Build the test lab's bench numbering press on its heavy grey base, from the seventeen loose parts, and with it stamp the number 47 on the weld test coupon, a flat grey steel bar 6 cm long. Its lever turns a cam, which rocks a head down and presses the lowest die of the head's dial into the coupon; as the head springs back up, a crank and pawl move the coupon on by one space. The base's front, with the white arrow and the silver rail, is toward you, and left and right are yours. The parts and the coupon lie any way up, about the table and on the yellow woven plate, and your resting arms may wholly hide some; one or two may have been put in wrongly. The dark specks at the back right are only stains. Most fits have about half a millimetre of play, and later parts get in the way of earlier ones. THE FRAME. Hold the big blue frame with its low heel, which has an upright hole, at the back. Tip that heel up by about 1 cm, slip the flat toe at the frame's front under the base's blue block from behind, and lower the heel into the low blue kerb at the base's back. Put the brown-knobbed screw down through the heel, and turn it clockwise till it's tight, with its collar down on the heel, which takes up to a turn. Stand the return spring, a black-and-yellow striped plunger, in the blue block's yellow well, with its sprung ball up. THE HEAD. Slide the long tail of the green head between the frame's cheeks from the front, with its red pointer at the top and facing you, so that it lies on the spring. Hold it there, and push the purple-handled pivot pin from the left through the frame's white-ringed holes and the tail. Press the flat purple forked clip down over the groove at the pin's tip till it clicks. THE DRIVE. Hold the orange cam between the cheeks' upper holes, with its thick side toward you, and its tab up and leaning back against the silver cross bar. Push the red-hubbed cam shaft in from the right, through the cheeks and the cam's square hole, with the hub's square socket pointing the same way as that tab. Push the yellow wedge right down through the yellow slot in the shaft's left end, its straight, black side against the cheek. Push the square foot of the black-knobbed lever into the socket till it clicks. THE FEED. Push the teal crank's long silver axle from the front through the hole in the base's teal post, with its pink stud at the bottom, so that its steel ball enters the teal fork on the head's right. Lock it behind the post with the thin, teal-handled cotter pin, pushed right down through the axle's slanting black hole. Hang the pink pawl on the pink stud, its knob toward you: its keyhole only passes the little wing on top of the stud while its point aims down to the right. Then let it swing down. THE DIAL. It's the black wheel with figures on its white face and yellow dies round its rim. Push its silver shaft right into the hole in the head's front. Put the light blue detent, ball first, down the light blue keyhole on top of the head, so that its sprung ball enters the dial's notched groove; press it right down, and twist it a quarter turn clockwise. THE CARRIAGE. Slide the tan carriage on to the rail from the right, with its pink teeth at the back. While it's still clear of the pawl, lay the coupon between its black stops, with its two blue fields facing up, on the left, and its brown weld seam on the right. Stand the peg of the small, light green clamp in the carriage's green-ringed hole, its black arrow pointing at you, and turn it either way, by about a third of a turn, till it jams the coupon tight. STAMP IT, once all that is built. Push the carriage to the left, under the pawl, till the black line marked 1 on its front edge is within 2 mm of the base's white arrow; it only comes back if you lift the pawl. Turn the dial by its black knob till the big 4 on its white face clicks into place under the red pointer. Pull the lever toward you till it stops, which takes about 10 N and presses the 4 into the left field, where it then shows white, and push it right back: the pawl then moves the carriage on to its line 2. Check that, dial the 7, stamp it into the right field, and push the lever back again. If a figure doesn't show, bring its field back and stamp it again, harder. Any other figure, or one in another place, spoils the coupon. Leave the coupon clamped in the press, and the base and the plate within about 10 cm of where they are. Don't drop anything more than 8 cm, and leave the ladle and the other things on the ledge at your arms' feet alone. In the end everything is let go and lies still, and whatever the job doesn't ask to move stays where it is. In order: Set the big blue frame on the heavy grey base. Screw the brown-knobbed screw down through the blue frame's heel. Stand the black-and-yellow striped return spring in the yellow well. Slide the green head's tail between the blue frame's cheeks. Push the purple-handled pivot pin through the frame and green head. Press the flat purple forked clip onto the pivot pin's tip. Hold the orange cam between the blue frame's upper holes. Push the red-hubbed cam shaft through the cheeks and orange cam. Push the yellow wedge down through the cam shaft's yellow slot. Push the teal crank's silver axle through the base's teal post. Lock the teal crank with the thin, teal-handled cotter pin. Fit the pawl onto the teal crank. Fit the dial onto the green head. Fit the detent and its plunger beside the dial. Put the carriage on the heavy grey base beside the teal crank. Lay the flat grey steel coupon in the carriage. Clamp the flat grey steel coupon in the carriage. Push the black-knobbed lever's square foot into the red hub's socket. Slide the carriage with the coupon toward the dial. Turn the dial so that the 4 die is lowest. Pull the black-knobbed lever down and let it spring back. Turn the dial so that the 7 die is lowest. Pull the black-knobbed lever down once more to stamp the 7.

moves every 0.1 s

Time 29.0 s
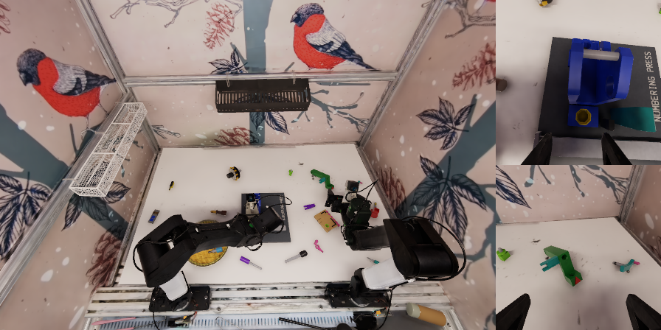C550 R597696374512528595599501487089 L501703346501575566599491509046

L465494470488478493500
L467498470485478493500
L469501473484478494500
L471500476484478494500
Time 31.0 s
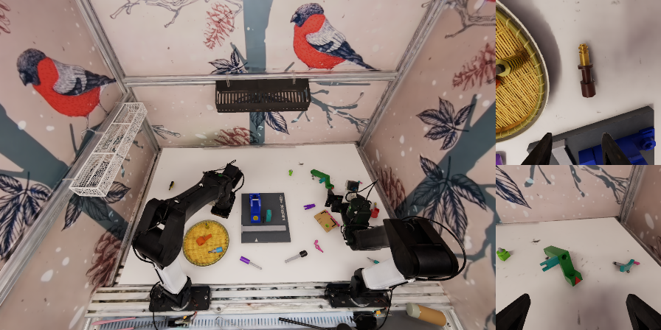C550 R597696374512528595599501487089 L474702354496599512528489595046

L496514510491491497500
L496513508491492498500
L496513506492494498500
L496512504492495499500
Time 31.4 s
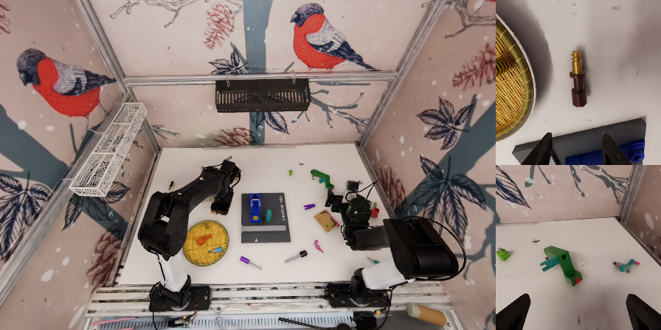C550 R597696374512528595599501487089 L472705358499600508520492598046

L496511502493495499500
L497510503493495499500
L496510503493495499500
L496511503493496499500
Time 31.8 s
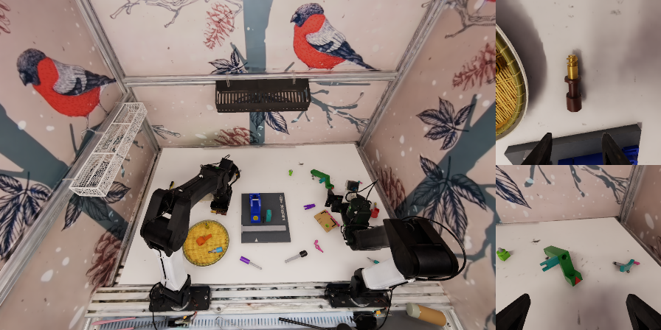C550 R597696374512528595599501487089 L472706361500600507516493599046

L497510500493497500500
L498509497494498501500
L499507496494499501500
L498507495494499501500
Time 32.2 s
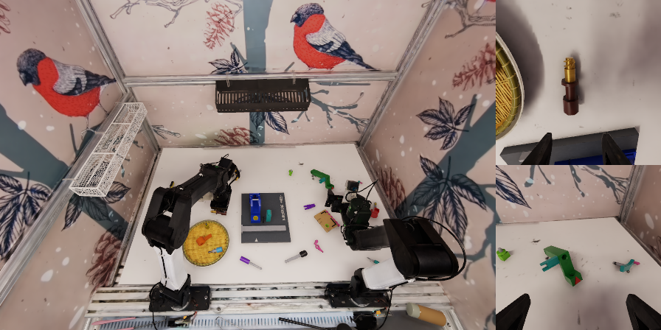C550 R597696374512528595599501487089 L471707362501600506514494599046

L499507495494499501500
L498507495494499501500
L498506495495499501500
L498503496497499500500
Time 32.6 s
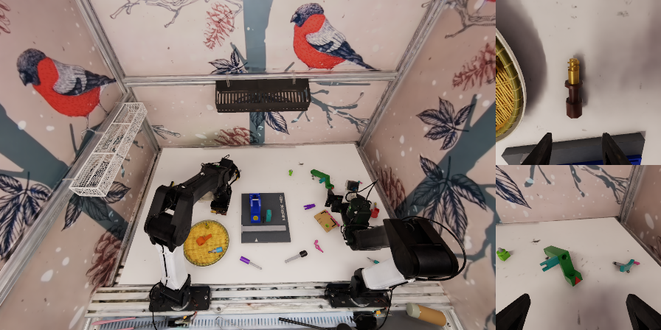C550 R597696374512528595599501487089 L471708361500600502514498599046

L499501498
hold
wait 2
L499506500500500501500
L498512501501501502500
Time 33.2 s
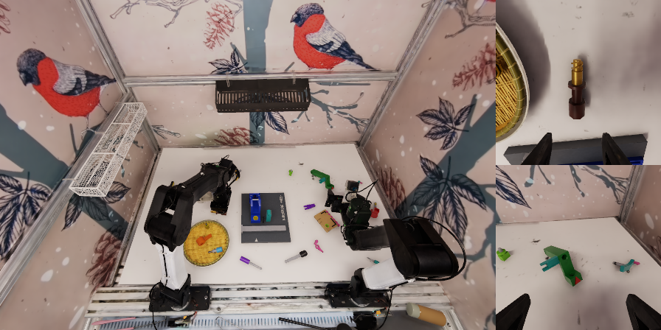C550 R597696374512528595599501487089 L471709360500600501513499599046

L498517501501501503500
L497522500501501504500
L496518499501501504500
L496517500501501504500
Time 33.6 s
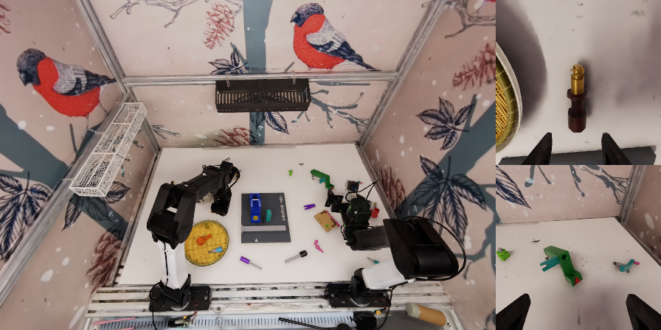C550 R597696374512528595599501487089 L471713360499600500513500599046

L497514501502501503500
L497513500502501503500
L497513499501501503500
L497513499
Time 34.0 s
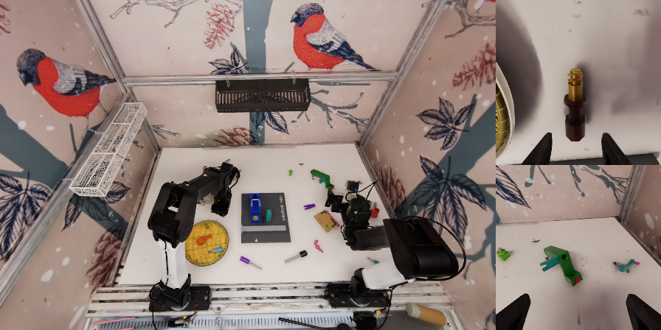C550 R597696374512528595599501487089 L471715361499600500513500599046

L498514499
L497515498
L497515499
L497513499
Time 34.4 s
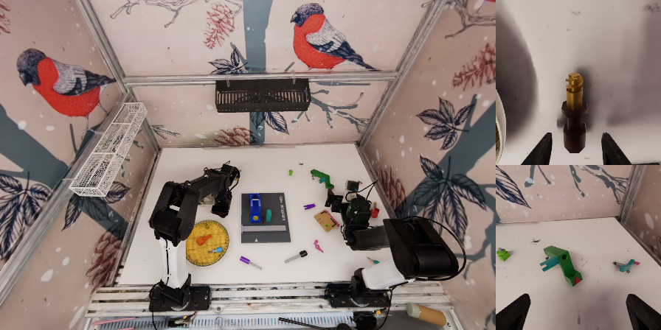C550 R597696374512528595599501487089 L471718361499600500513500599046

L498510499
L498507498
L497506498
L497506498
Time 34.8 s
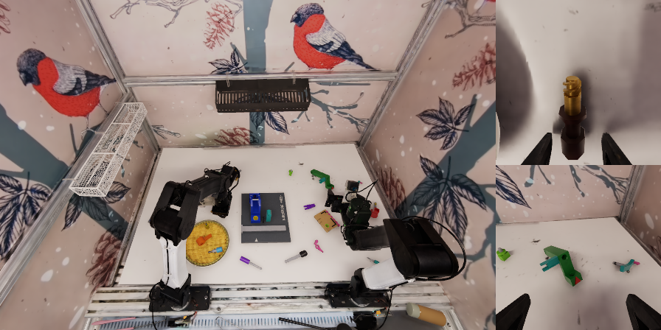C550 R597696374512528595599501487089 L470719361498600501513500599046

L497505498
L498502499
L499501500
hold
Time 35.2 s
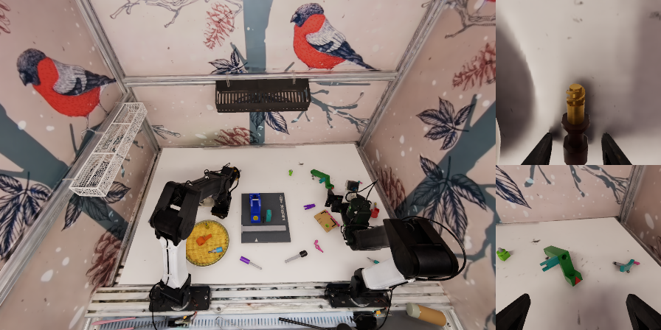C550 R597696374512528595599501487089 L469720361496600501513499599046

hold
L501500499500500500460
L501500499500500499460
L501500499500500499476
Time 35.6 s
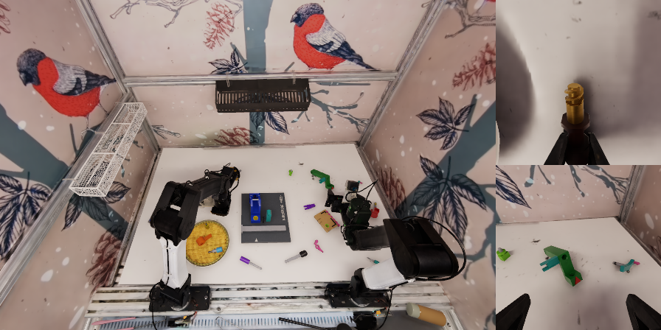C550 R597696374512528595599501487089 L470720361496600501513499599020

L501500499500500499482
L501500499500500499481
L501500499500500499481
L501491499
L500483499
L500475499
L501467499
L502467503
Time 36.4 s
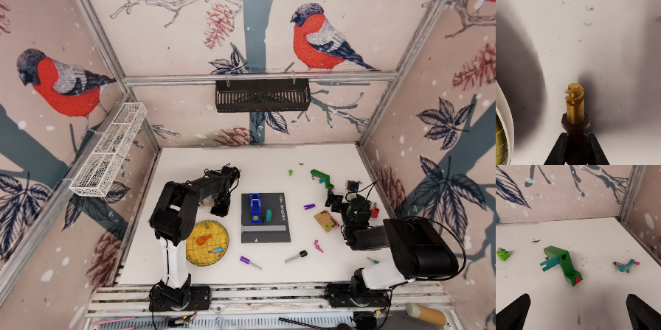C550 R597696374512528595599501487089 L469718359495600499513502599020

L503471505503500498490
L502478504
L502483502
L503483504
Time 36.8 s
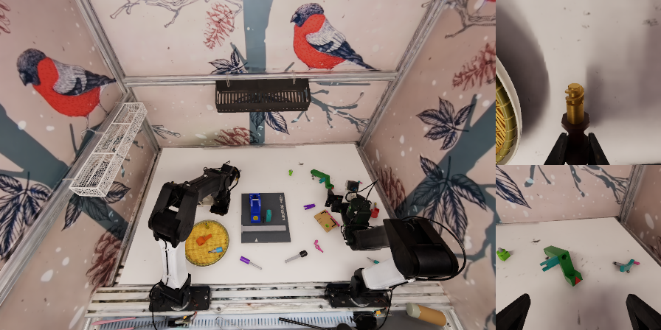C550 R597696374512528595599501487089 L469716359495600499513502599020

L503483505503500498490
L503485505503500498490
L502489503
L501495501
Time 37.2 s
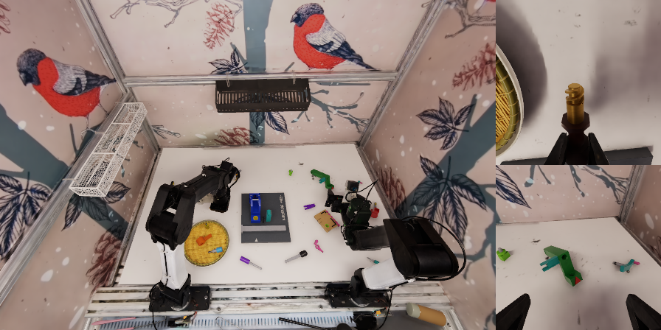C550 R597696374512528595599501487089 L470712361497600502513499599020

hold
hold
hold
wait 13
L487500508500502500490
